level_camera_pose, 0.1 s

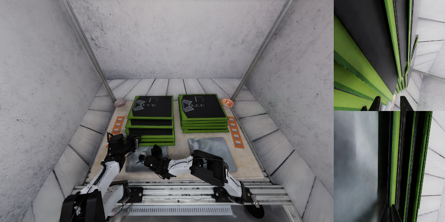R -85 759 330, -22 35 91, -4 -93 35, 4. L -186 687 363, 46 43 78, 16 -90 41, 21. Camera 801, 0 75 66, 100 1 0
R479690333478535591496407535004 L453672341546543578516410541021

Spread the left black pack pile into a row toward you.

R478689333479535591496406535000 L453675341546543578516410540022
